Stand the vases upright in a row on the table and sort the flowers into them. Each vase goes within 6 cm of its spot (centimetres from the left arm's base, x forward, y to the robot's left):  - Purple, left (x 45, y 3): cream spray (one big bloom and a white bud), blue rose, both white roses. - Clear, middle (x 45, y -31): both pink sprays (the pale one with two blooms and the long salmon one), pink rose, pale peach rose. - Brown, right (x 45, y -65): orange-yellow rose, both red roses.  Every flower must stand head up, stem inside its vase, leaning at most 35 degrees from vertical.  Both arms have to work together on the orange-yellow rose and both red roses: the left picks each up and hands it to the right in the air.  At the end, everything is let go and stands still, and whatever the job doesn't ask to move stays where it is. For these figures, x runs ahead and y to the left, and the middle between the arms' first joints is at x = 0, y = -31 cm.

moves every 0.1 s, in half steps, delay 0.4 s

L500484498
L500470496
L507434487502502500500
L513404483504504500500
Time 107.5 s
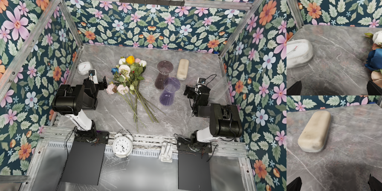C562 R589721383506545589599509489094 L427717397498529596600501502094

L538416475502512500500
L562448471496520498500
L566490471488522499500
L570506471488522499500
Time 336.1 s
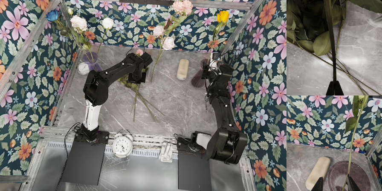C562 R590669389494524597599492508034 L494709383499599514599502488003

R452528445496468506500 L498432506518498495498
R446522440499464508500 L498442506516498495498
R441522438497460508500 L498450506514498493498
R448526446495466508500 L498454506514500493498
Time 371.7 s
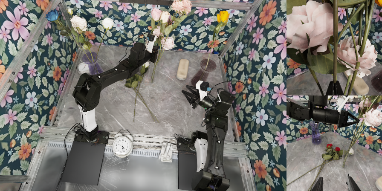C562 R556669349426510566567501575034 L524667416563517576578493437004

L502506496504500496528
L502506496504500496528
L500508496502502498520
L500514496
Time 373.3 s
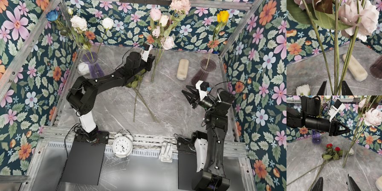C562 R556669349426510566567501575034 L516673407562523575578490439022

L445540460452484530500
L441540460452484530500
L439548462450484532500
L439560462448484532500
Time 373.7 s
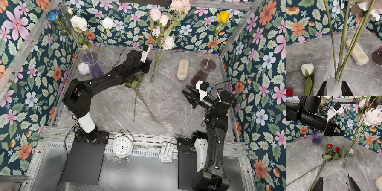C562 R556669349426510566567501575034 L512683403553548569583486446022

L437574466446484534500
L437588464444484536500
L443590460442484536500
L449586458444486534500
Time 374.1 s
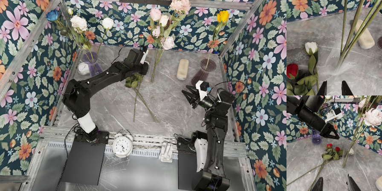C562 R556669349426510566567501575034 L507687398544567560587485453022

L453582455444486534500
L457582453444486534500
L462584451444486534500
L468578448446486532500
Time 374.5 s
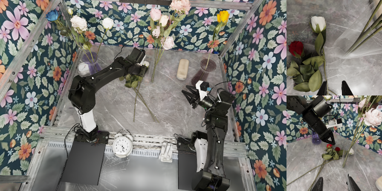C562 R556669349426510566567501575034 L501701396529585543592488463022

L468556452456488527500
L473542454464490523500
L477532458471494518500
L481528461475494518500
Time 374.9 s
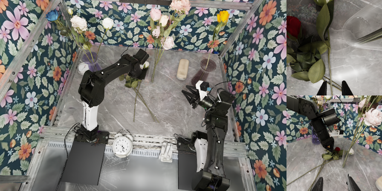C562 R556669349426510566567501575034 L499714393515596523595492471022

L481528465477496516500
L482524467479496516500
L482512469481498513500
L484508471485498511500
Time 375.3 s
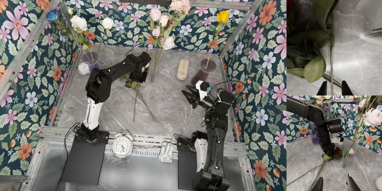C562 R556669349426510566567501575034 L498721391508599513597495476022

L484508473485498511500
L482512471487498511500
L482518471485498513500
L482514471487500511500
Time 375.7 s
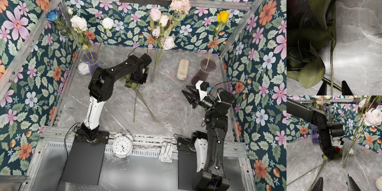C562 R556669349426510566567501575034 L498725391506599509597496477022

L480512471487500513500
L480508471487500511500
L480506471487500511500
L480506471487500511500
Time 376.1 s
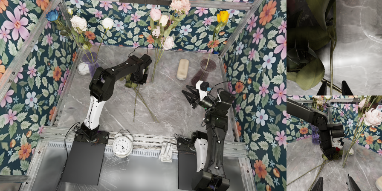C562 R556669349426510566567501575034 L498727390505600507597496478022

L480506471487500511500
L482504473489500511500
L484502477491500509500
L489500483492500507500
L493498488496500504500
L498498494
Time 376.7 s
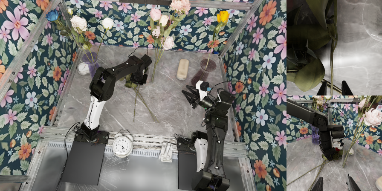C562 R556669349426510566567501575034 L497727389504600505598497478022

hold
hold
L500498504
L500498504
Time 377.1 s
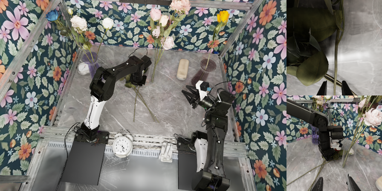C562 R556669349426510566567501575034 L495728387501600502598499478022

L500498504
L500498504
L500498504
L500498504
L500498504
L500498504
L500498504
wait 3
L502500502
L504502500
L508510499
L510520497
L508520497
L504526496
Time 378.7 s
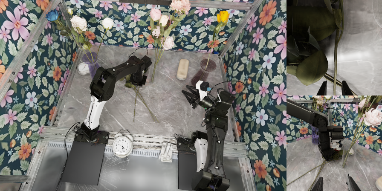C562 R556669349426510566567501575034 L496728387501600502598499478022

L499532492
L497536492496502504500
L495540488494502504500
L495536488494502504500
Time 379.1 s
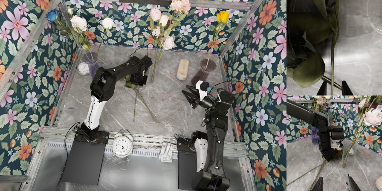C562 R556669349426510566567501575034 L497728388503600504598498478022

L493536486494502504500
L495534486494502504500
L495532486494502504500
L495528486494502504500
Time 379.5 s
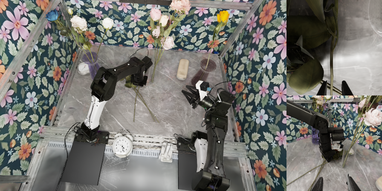C562 R556669349426510566567501575034 L497730388502600504598499478022

L493524486494502504500
L493522484494502504500
L493522484494502504500
L493518486496502504500
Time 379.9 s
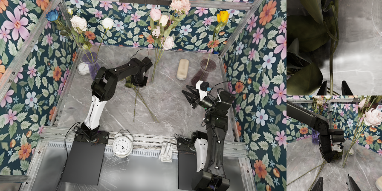C562 R556669349426510566567501575034 L497732388503600504598498478022

L497510492
L498504498
hold
hold
